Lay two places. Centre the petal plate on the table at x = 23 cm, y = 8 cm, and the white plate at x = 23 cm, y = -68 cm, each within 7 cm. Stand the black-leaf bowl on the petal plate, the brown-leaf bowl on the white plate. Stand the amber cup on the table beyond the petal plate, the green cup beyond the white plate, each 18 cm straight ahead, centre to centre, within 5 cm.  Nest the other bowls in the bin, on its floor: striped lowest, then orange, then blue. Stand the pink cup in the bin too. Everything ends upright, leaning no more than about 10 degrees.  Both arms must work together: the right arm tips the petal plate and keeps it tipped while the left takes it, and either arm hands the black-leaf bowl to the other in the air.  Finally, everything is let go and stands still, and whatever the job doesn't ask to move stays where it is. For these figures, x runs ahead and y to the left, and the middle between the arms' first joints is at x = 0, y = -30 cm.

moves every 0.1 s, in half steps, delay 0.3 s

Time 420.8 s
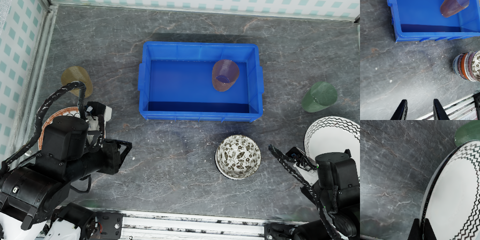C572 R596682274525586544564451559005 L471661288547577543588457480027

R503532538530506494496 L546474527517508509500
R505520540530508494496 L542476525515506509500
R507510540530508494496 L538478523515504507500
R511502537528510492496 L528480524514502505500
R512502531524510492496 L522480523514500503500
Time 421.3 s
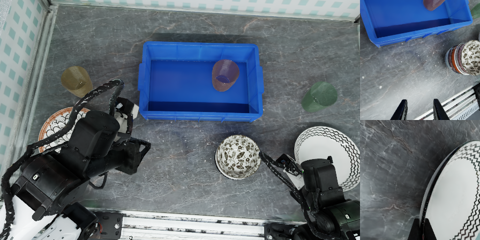C572 R595698272525587542565452560005 L483658288548579537587463466027

R512502525520508493496 L520482523514500503500
R514502523520508493496 L519484521512500503500
R513504519516508493496 L520486523512500503500
R513506515514506493496 L518484523512500503500
R511508513512506493496 L517486521512500503500
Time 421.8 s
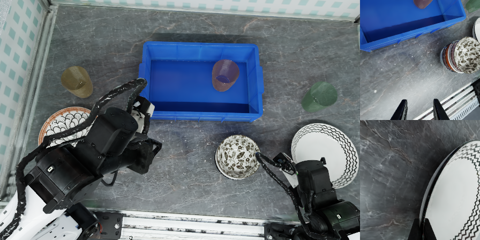C572 R595701275525584548565449556005 L489656288549580535585466460027

R511508509512506493496 L513486521514500503500
R511506507510506493496 L507490520512498503500
R510504505508506493496 L503490520512496503500
R510502505506506496496 L504490522512496501500
R510502505506504496496 L503492520512496501500
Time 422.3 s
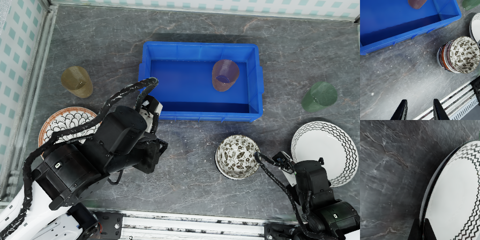C572 R595703277526582551565446553005 L492655288549580533584467457027

R510502503506504496496 L501492520512496501500
R508502503506504496496 L503494518510496501500
R508500501504504496496 L501496514508498501500
R508498499 L501498508
R506498500 L500498504
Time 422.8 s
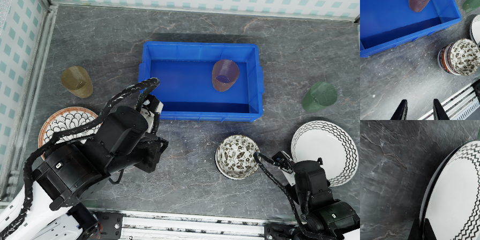C572 R595703277527581552565445552005 L492654289548580536584468457027

R506498500
R506498500
R504496500
R502496502
R502496502
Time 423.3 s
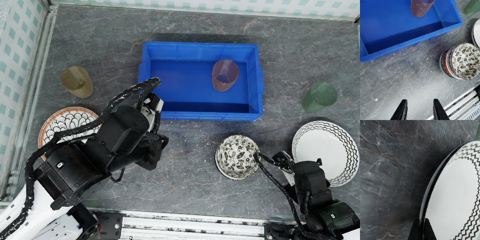C572 R596703277528580552566444551005 L492654291548579539585470456027

R502496502
R502496502
R500496502
R500496502
R500496502
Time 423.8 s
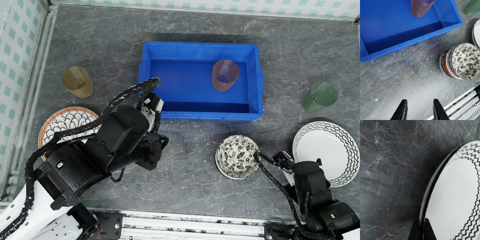C572 R596704277529580552566444550005 L492654291548579539585470456027

R500496502
R500496502
R498496502
R498496502
R498496502
R498496504
R498496502502498502526
R498494502502498502526
R487478489500500506519
R472468472495502510500
R461456461492510523500
R461452455490522533500
R469468452485532539500
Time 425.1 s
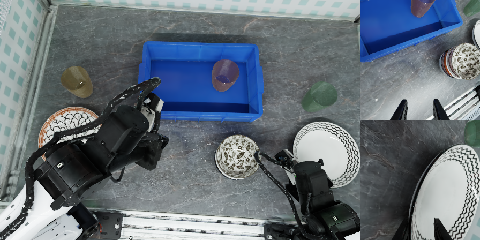C572 R596699278531577556564440548030 L492654291548579539585470456027

R471484452479536542500
R471500458475536544500
R465504462475534548500
R460504469477532550500
R456502471480530552500
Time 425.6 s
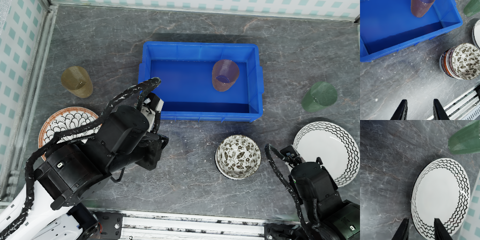C572 R589685277523579557579451536030 L492654291548579539585470456027

R452500475480530552500
R450498477480532554500
R444494480480532554500
R439490482480532554500
R427486487480530554500
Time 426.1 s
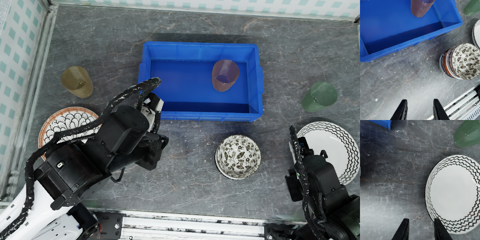C572 R583679277512585552594474522030 L492654291548579539585470456027

R419484490482530553500
R425490489481526547500
R441498486483522539500
R457504485482518533500
R463506487484512527500
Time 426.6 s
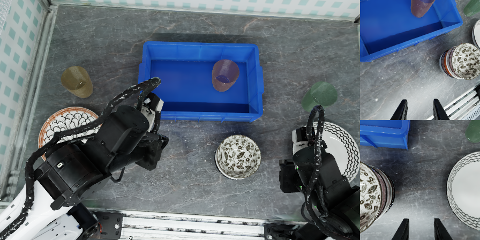C572 R572673279497587550600501504030 L492654291548579539585470456027

R463504489488510525500
R465506488488506523500
R465508488488506525500
R465506488488508527500
R467506490488508527500
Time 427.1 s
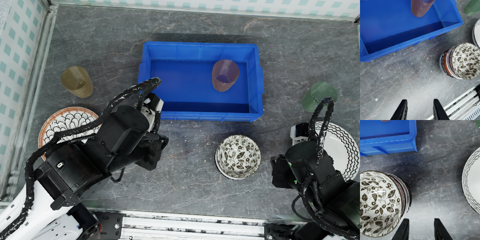C572 R567671280492587548599513492030 L492654291547579539585470456027

R471506488490504523500
R475508488489500517500
R479510485489498515500
R481510485489498513500
R481510485489496511500
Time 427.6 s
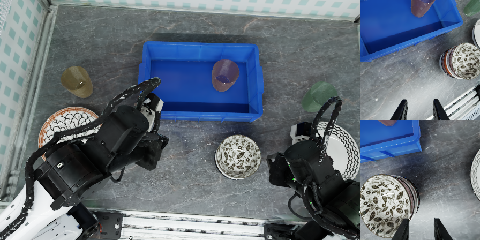C572 R564670281488587548597521486030 L492654291547579539585470456027

R483510487491496509500
R487510489492496507500
R493508492494498504500
R498506494
R500506496
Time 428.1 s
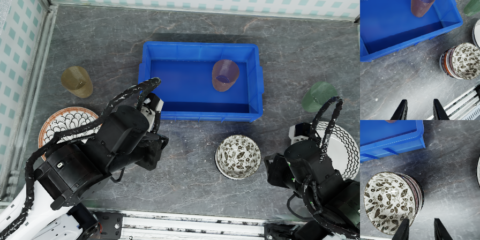C572 R562671280484587546596525485030 L492654291547579539585470456027

R502506498
R504506498
R504506500
R504504500
R504504500
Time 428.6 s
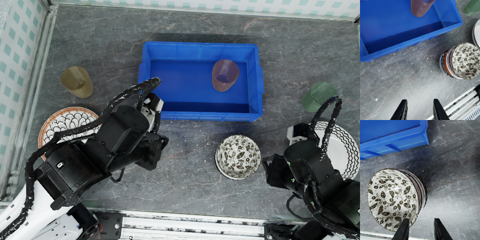C572 R561671279481588544595527486030 L492654291547579539585470456027

R502504498
R502504498
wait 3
R494514504
R487526509
R485534515
R487528521
R490518525506502504500
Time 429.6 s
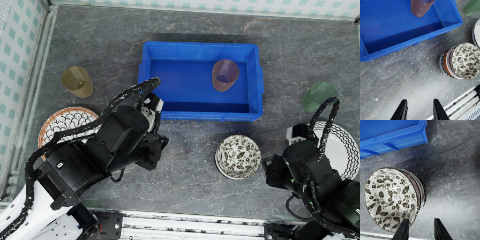C572 R561673279482588543595526486030 L492654291547579539585470456027

R491506521508502503500
R491504519506500504500
R493504519506500502500
R493508519
R495512516
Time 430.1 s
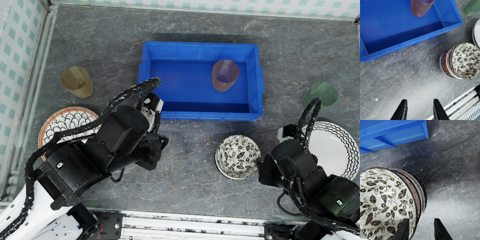C572 R559679280483589542596525486030 L492654291548579539585470456027

R495512516
R497506514
R497500512
R499496510
R501496510
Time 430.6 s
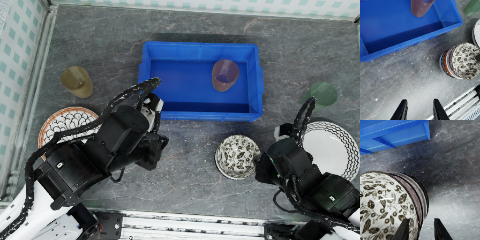C572 R558682282483589542596525486030 L492654291548579539585470456027

R501496508
R501498508
R500498506
R502498504
hold
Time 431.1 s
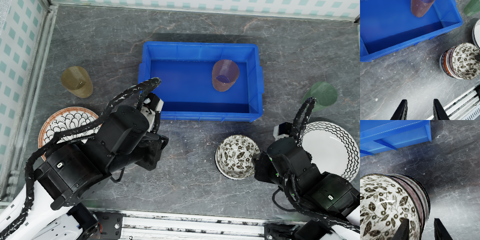C572 R558682283482588543596526486030 L492654291548579539585470456027

hold
hold
R500500500500500500470
R500500500500500502470
R500500500500500502489
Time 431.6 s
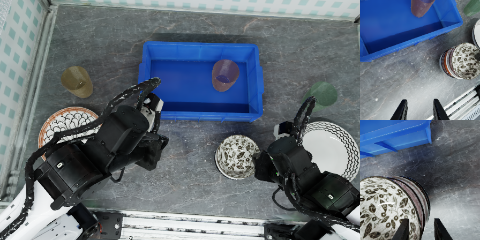C572 R558682283482588544596526486030 L492654291548579539585470456027

hold
hold
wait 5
R496472500
R492444501
R470410502
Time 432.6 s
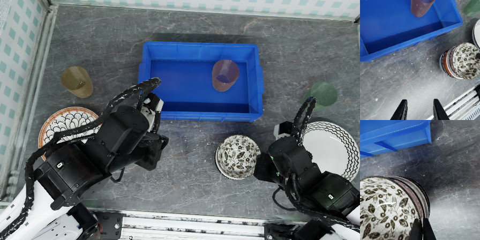C572 R558682283482588544596526486004 L492654291548579539585470456027

R448386506
R424408507
R420440504
R424466501496508498497
R424476505498510498497
R425474511502512502497
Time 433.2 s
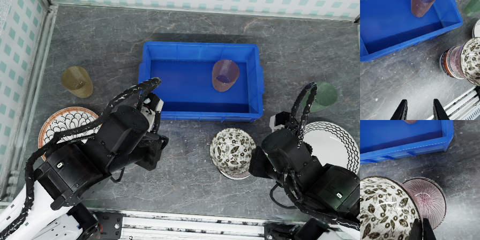C572 R550667284480587544596527490004 L492654291547579539585470456027

R431476513504510506497
R443478512506510506497
R461478511506510506497
R463476511506508506497
R463474513506506506497
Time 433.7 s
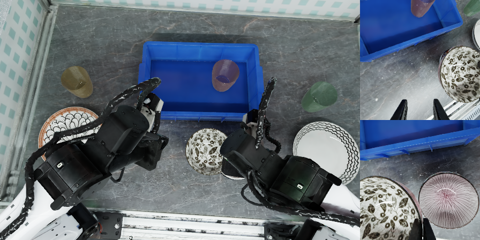C572 R536666284483590541597523489004 L492654291547579539585470456027

R463476513506506506497
R465478510506504504497
R468480508506504504497
R469480510506504504497
R471480510506504504497
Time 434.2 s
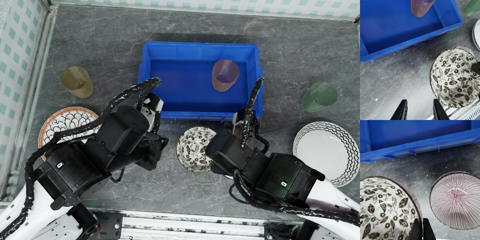C572 R530666285484589542596524487004 L492654291548579539585470456027

R471478510506504504497
R476478508506504504497
R480480505504504504497
R486480505504504504497
R488482505504504504497
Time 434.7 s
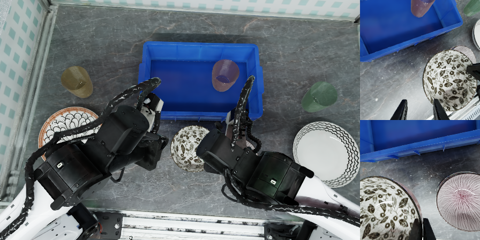C572 R527666286484589542596524487004 L492654291547579539585470456027

R488482505504502504497
R488482505504502504497
R488484505
R494492502
R498498502
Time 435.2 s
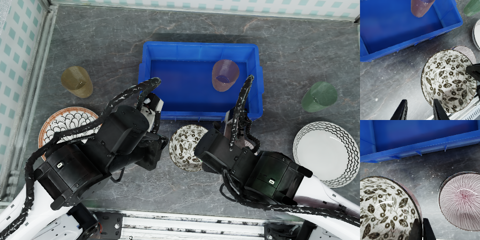C572 R526665286483589542596524486004 L492654291548579539585470456027

hold
hold
hold
hold
L504512502
